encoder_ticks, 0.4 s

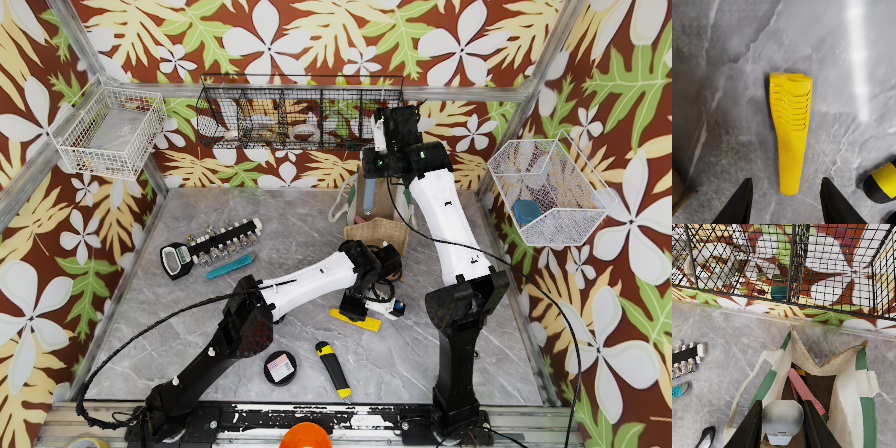R joints 17 116 137 -61 -1 6, 503 -143 345, 72 23 -66, 23 -97 -10, 27. L joints -59 143 134 -80 0 50, 257 -109 59, 1 -1 -100, -95 31 -2, 46. Camera -120 -56 886, 63 0 -78, 1 -100 0
2238,3371,3612,1353,2035,2114,27,1380,3673,3571,1143,2046,2614,46

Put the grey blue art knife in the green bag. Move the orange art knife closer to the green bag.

2229,3413,3563,1351,2065,2122,21,1426,3524,3371,1195,2011,2583,46
